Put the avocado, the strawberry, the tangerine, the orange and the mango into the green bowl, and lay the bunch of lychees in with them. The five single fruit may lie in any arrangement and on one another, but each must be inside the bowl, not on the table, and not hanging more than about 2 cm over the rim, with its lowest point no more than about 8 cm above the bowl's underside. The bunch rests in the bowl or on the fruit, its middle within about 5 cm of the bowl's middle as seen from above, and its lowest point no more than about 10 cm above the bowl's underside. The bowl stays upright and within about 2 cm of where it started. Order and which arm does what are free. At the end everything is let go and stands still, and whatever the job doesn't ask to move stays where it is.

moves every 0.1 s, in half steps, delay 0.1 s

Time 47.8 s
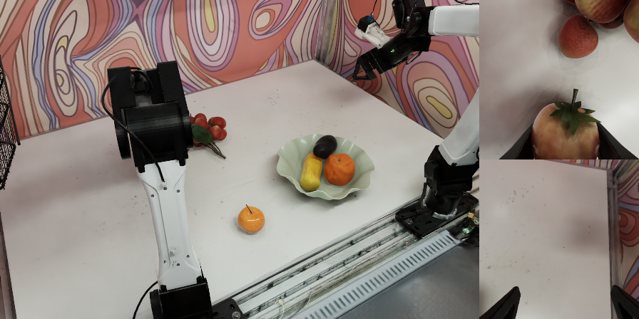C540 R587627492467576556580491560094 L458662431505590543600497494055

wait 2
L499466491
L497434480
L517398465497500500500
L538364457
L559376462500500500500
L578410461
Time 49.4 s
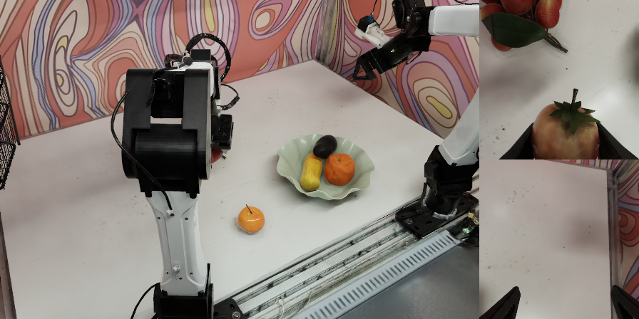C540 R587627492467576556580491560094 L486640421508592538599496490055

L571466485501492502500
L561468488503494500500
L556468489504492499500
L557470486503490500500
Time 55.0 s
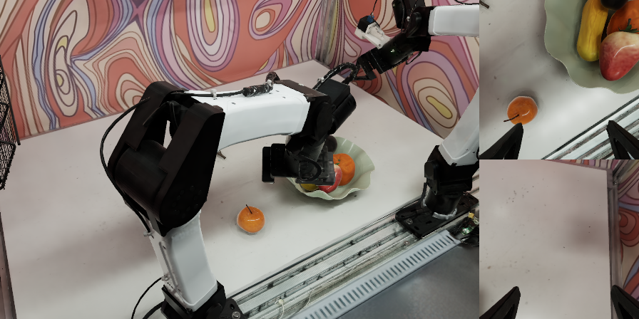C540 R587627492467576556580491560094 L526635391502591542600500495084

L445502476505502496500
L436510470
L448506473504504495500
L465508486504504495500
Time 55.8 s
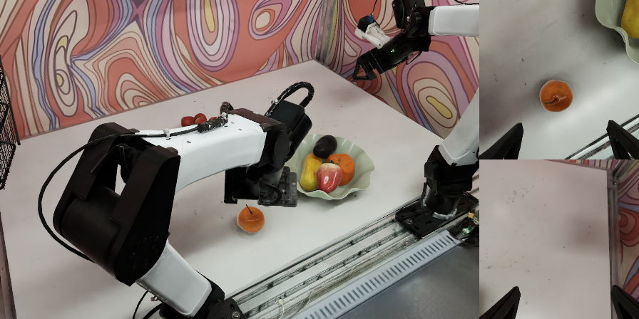C540 R587627492467576556580491560094 L509642384499591542600502497084

L498502501504504492500
L498502501504504492500
L498502501504504492500
L496502501504504492500
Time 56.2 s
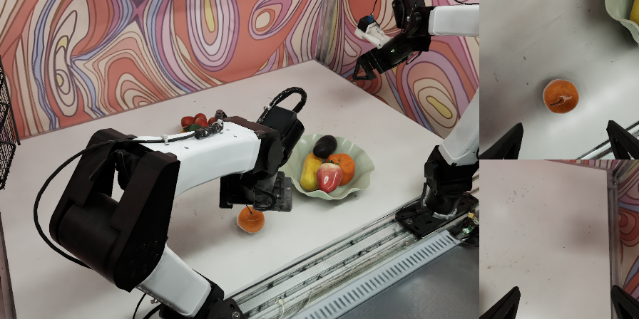C540 R587627492467576556580491560094 L507645384499591542600502497084

L500500503504504492500
L502496503504504492500
L507492502504504492500
L508490501504504492500
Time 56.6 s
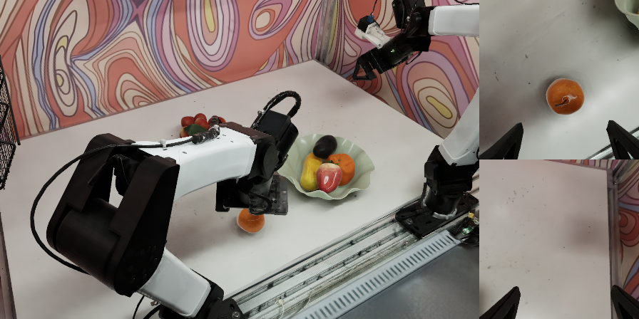C540 R587627492467576556580491560094 L506646384500590543600502497084

L507490502502504493500
L507490502502502493500
L507490502502502493500
L507490502504502495500
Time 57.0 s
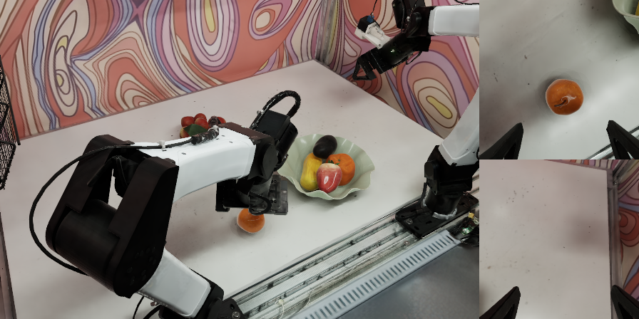C540 R587627492467576556580491560094 L506646384501590543600501496084

L506492501
L503496500
hold
hold
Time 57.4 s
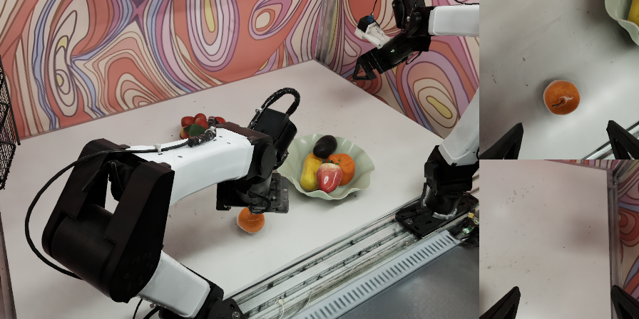C540 R587627492467576556580491560094 L507645384503590544600499495084

hold
L499528508
L499550516
L497566520
L501552519
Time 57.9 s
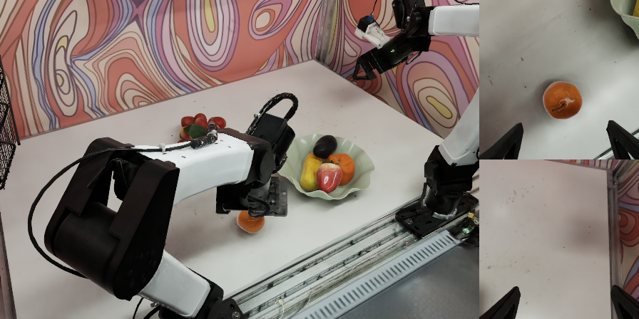C540 R587627492467576556580491560094 L506649384502590544600500496084

L504538522
L507528522
L504530519
L503530515
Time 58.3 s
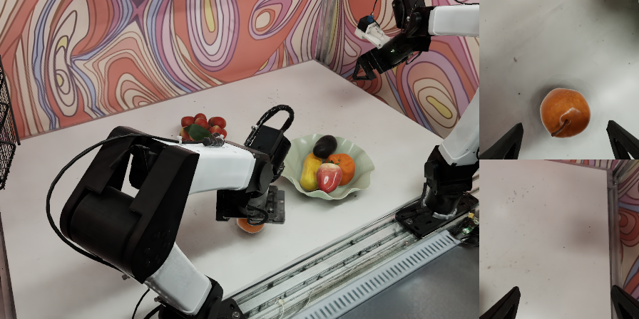C540 R587627492467576556580491560094 L506656387502590544600500495084

L504524512
L503522510
L500522510
L499524508
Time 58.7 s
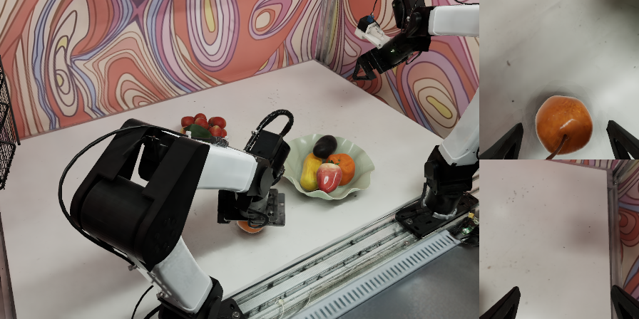C540 R587627492467576556580491560094 L507659388503589545600499495084

L499524506
L500518503498500501495
L498512501498500501495
L498508501498500501492
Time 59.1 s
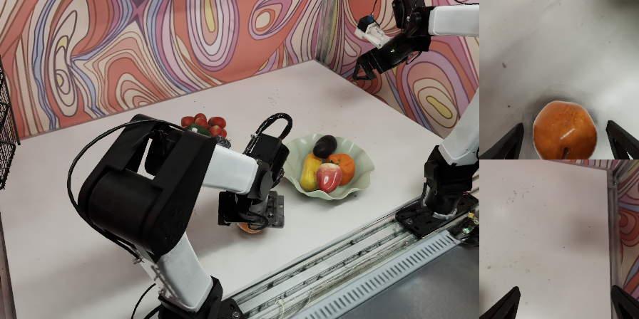C540 R587627492467576556580491560094 L507661389503589545600499495081

L497508500498500501492
L497510500497500500492
L496510498496500501492
L498508497497500502492
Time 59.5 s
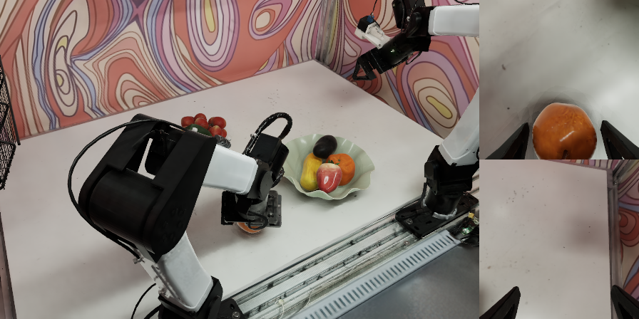C540 R587627492467576556580491560094 L507662390503589545600499495070

L499506496498500501492
L500502497498500501492
L499502498500500500492
L500500500500500500492
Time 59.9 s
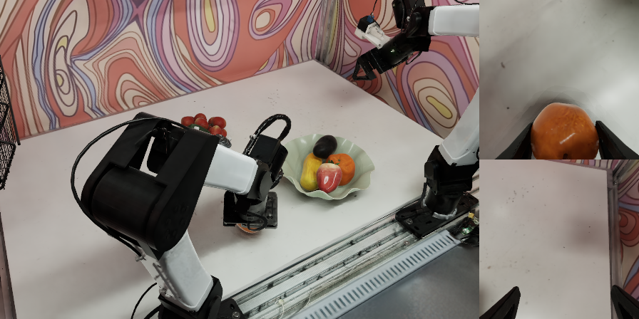C540 R587627492467576556580491560094 L506662389503590544600499495059

L500500500500500500492
L500500500500500500492
L500500500500500500492
L500500500500500500495
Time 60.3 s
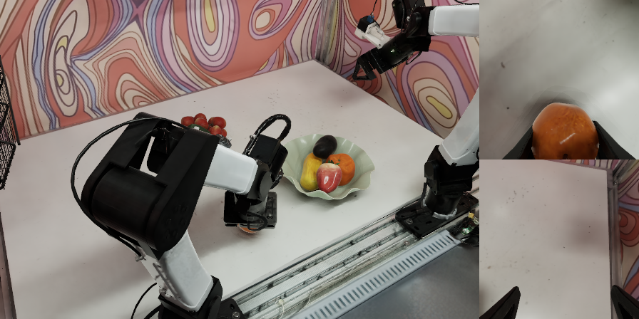C540 R587627492467576556580491560094 L506662389503590544600499495052

L500500500500500500495
L500500500500500500506
hold
hold
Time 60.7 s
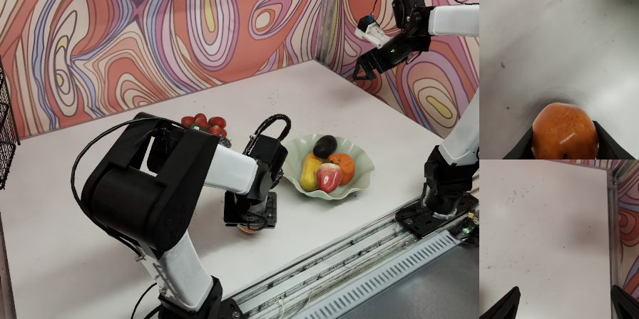C540 R587627492467576556580491560094 L506662389503590544600499495052

hold
L500468500
L499436498
L504414502497518502500
L509400509495532504500
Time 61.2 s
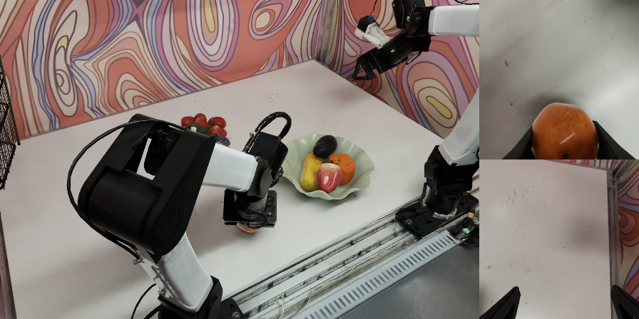C540 R587627492467576556580491560094 L506659389503590543600499494052

L514412512490546507500
L517426510484552509500
L528438514484558509500
L535448521485560506500
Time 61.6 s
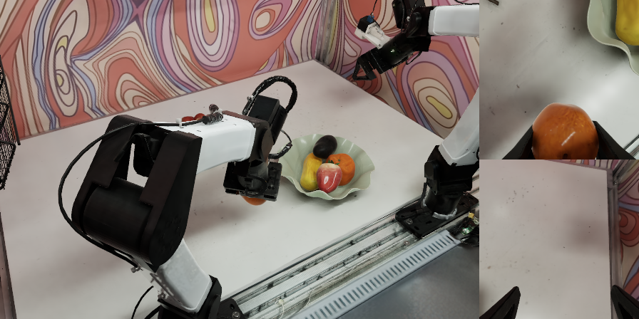C540 R587627492467576556580491560094 L509644394509590542597501476052

L542456527486560505500
L545458531490560503500
L552460537493560500500
L553462538494560499500
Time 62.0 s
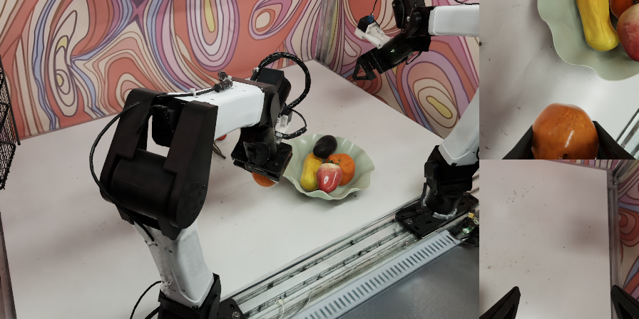C540 R587627492467576556580491560094 L515638401517593533587502450052

L555466541498560497500
L553470543498560494500
L555476544500560493500
L556478546501560492500
